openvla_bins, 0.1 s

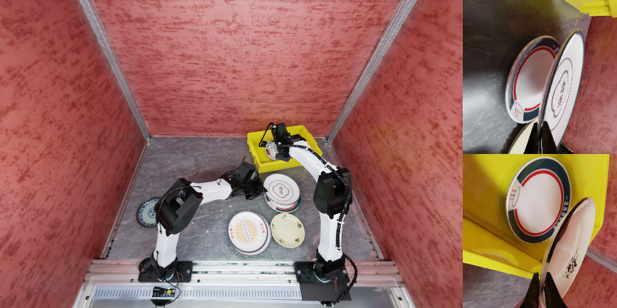R 276 -11 974, 32 9 94, 30 -95 -1, 5. L 155 172 897, 76 25 60, 60 -63 -49, 5. Camera 889, 1 -64 -77

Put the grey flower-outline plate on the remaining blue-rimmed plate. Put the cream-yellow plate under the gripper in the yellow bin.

128 129 128 128 128 127 0 128 129 129 127 127 128 0
